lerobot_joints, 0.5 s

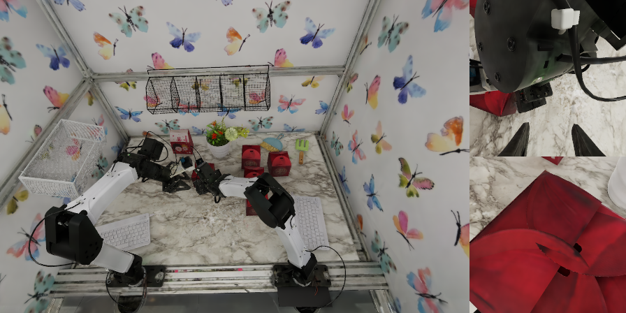R joints 49 123 82 -7 14 10, 391 71 53, 61 32 -73, 51 -86 5, 84. L joints -15 87 73 -55 36 54, 290 126 196, 13 -64 -76, -97 -22 1, 46. Camera -147 -82 893, 63 2 -78, 0 -100 -3
{"right_j1.pos": 48.7, "right_j2.pos": 123.1, "right_j3.pos": 81.5, "right_j4.pos": -6.8, "right_j5.pos": 13.7, "right_j6.pos": 10.2, "right_grip.pos": 91, "left_j1.pos": -15.1, "left_j2.pos": 86.8, "left_j3.pos": 73.2, "left_j4.pos": -54.9, "left_j5.pos": 35.9, "left_j6.pos": 54.0, "left_grip.pos": 49}

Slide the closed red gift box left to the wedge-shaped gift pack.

{"right_j1.pos": 46.3, "right_j2.pos": 135.1, "right_j3.pos": 98.7, "right_j4.pos": -7.1, "right_j5.pos": 6.8, "right_j6.pos": 3.4, "right_grip.pos": 90, "left_j1.pos": -15.1, "left_j2.pos": 86.8, "left_j3.pos": 73.2, "left_j4.pos": -54.9, "left_j5.pos": 35.9, "left_j6.pos": 54.0, "left_grip.pos": 50}
